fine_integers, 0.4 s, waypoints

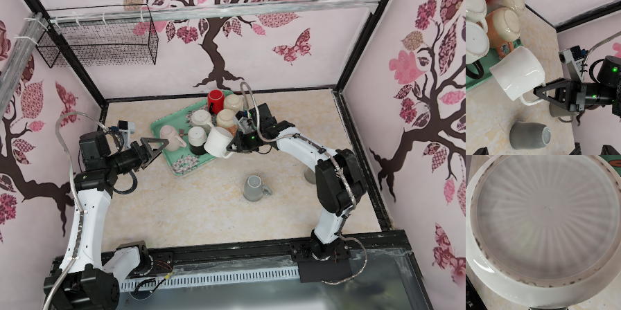R 356 -25 150, 16 73 -66, 29 -67 -68, 13. L 296 195 282, 55 -75 -36, -13 -51 85, 70. Camera -130 -11 956, 49 -2 -87, -7 -100 -2
35558,-2538,14993,-23016,-2579,-3295,1271,29553,19549,28173,19973,2135,6950,7039

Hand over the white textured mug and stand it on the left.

34313,-384,21325,-20155,-1353,-2775,0,29501,17841,29586,17399,3257,6267,5717
